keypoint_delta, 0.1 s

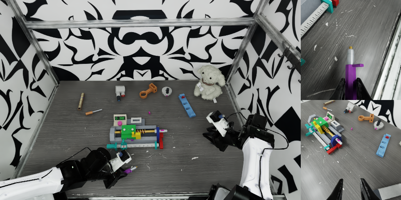R 240 665 376, -59 59 55, 68 -2 73, 27. L -118 794 252, 62 75 22, 48 -14 -86, 15. Camera 861, 0 77 64, 100 0 0

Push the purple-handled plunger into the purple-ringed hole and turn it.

R500500500497500497503500503 L505505497485498550491495517
